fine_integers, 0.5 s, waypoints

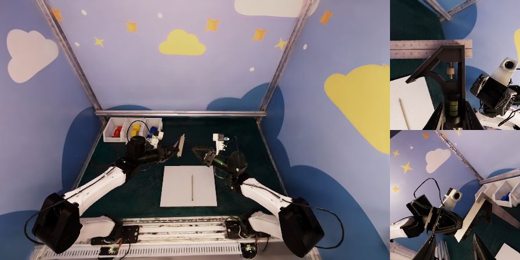R 268 -65 287, 50 86 13, 64 -27 -72, 44. L 289 31 246, 37 -90 -25, -28 -36 89, 27. Camera -156 -26 891, 67 -5 -74, -4 -100 3
26793,-6519,28744,-15212,-1748,-10435,4405,28907,3146,24641,18553,-95,5585,2675

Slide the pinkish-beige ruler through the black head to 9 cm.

24415,-4914,19539,-18248,-4594,-12618,4422,26201,5593,22588,21642,-4140,6475,0
